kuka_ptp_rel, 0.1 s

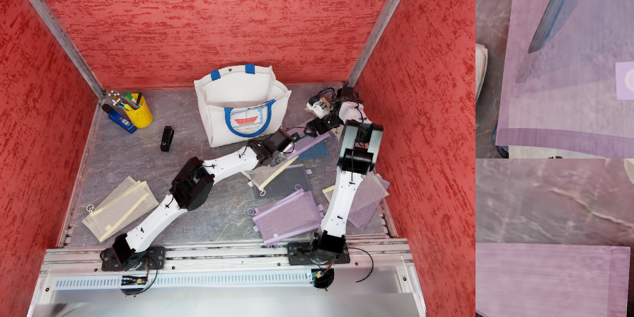R joints -16 135 104 -45 -24 -43, 503 -377 21, 31 32 -90, 53 -84 -11, 92. L joints -56 153 130 -29 -16 14, 403 -204 20, 56 -32 -77, -78 -51 -36, 2. Camera -115 -40 934, 47 -1 -88, -3 -100 -1

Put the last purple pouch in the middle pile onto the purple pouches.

R: PTP_REL {A1 0.21, A2 -0.43, A3 -0.51, A4 0.01, A5 -0.02, A6 0.17}
R: GRIP(92.2)
L: GRIP(1.4)
